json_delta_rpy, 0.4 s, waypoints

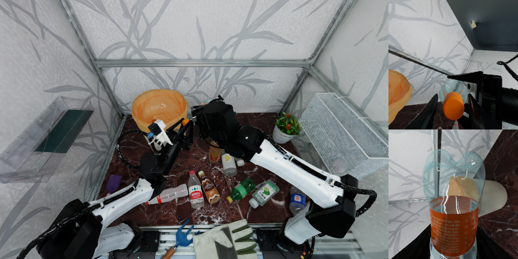R 366 51 377, 83 45 -34, -26 -23 -94, 59. L 327 86 380, 76 -46 46, -64 -60 48, 50. Camera -49 59 795, 64 0 -77, -1 -100 0

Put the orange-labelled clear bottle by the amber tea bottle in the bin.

{"right": {"position": {"x": 0.0, "y": 0.0, "z": 0.7}, "rotation": {"roll": 0.0, "pitch": -0.1, "yaw": 0.0}, "grip": 0.20}, "left": {"position": {"x": -0.6, "y": -0.5, "z": 0.4}, "rotation": {"roll": 0.0, "pitch": -0.1, "yaw": -0.2}, "grip": 0.00}}
